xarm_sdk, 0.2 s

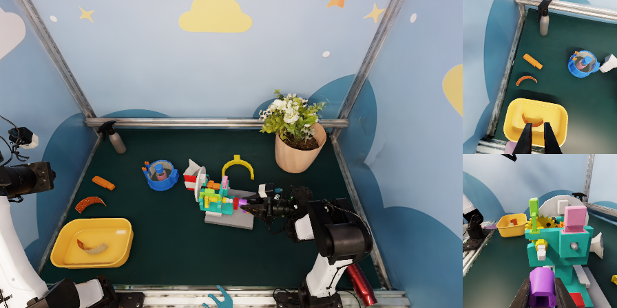R 280 -113 145, 16 99 -2, 99 -16 -6, 26. L 239 406 370, 63 12 -77, 20 -98 0, 14. Camera -117 -63 898, 63 0 -77, 0 -100 0
right.set_servo_cartesian([280.1, -113.1, 144.8, -109.9, -86.5, 10.9])
right.set_gripper_position(223)
left.set_servo_cartesian([239.5, 406.1, 369.8, 179.8, -39.6, 11.4])
left.set_gripper_position(121)

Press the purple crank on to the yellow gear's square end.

right.set_servo_cartesian([280.9, -104.0, 153.6, -106.3, -88.6, 7.7])
right.set_gripper_position(4)
left.set_servo_cartesian([239.4, 406.0, 369.8, 179.9, -39.6, 11.3])
left.set_gripper_position(122)
